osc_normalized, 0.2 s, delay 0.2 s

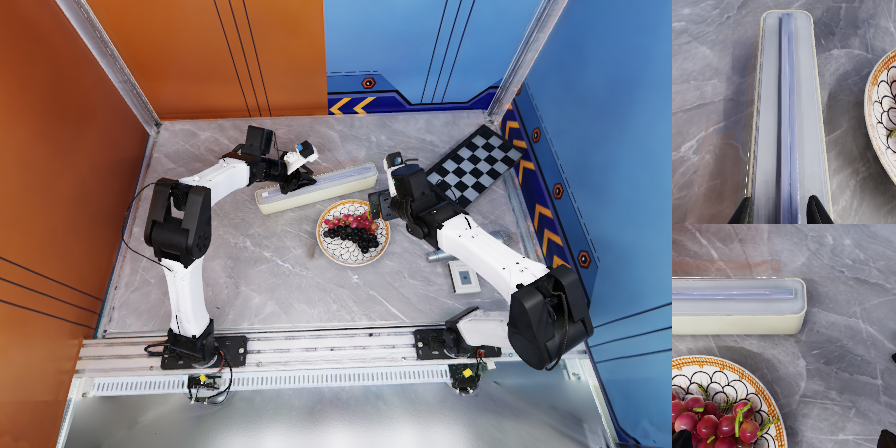R 344 -162 152, 71 18 -68, 25 -97 1, 94. L 452 45 88, 21 -78 -59, -97 -25 -2, 30. Camera -130 -19 900, 47 0 -88, -3 -100 -1

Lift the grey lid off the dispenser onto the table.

[0.000, 0.000, 0.000, 0.000, 0.000, 0.000, -1.00, 0.003, 0.000, -0.004, 0.004, -0.003, 0.000, 0.37]
